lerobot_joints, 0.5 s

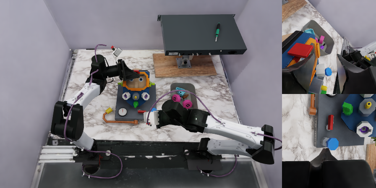R joints 65 60 49 -29 1 -40, 150 -39 177, 32 68 -66, 87 5 48, 0. L joints -13 90 59 27 62 -40, 349 63 266, 26 -96 -5, -69 -23 68, 44. Camera -164 42 956, 49 -1 -87, -1 -100 1
{"right_j1.pos": 64.7, "right_j2.pos": 60.1, "right_j3.pos": 48.7, "right_j4.pos": -29.3, "right_j5.pos": 0.8, "right_j6.pos": -40.2, "right_grip.pos": 0, "left_j1.pos": -13.4, "left_j2.pos": 90.2, "left_j3.pos": 59.3, "left_j4.pos": 27.4, "left_j5.pos": 61.6, "left_j6.pos": -40.2, "left_grip.pos": 49}

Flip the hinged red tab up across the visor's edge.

{"right_j1.pos": 64.7, "right_j2.pos": 60.1, "right_j3.pos": 48.7, "right_j4.pos": -29.3, "right_j5.pos": 0.8, "right_j6.pos": -40.2, "right_grip.pos": 0, "left_j1.pos": -13.4, "left_j2.pos": 88.5, "left_j3.pos": 57.9, "left_j4.pos": 29.3, "left_j5.pos": 56.0, "left_j6.pos": -36.6, "left_grip.pos": 49}
